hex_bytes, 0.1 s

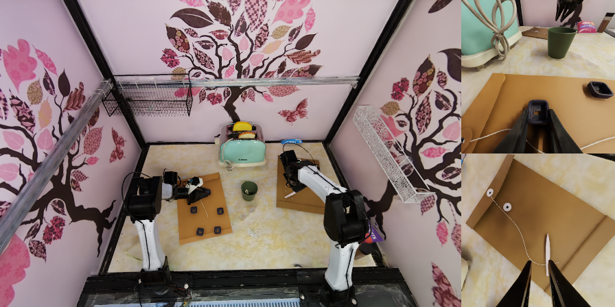R 318 820 508, 34 89 31, 44 15 -89, 28. L -134 886 496, 90 37 24, 26 -1 -97, 30. Camera 907, 0 76 65, 100 0 0

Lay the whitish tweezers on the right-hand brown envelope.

800800800800800800B37800800800800800800CAA
